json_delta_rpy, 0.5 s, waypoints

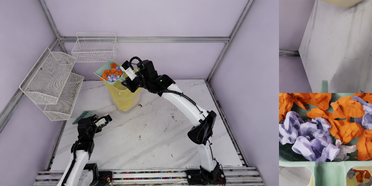R 411 132 334, 48 73 -49, 83 -56 -1, 24. L 303 315 142, 90 3 -43, -39 -38 -84, 8. Camera -128 71 893, 63 -2 -77, -2 -100 1

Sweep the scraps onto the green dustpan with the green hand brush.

{"right": {"position": {"x": 7.5, "y": -0.3, "z": 32.9}, "rotation": {"roll": 4.5, "pitch": -3.3, "yaw": -1.8}, "grip": 0.00}, "left": {"position": {"x": 0.0, "y": -0.3, "z": 0.0}, "grip": 0.00}}
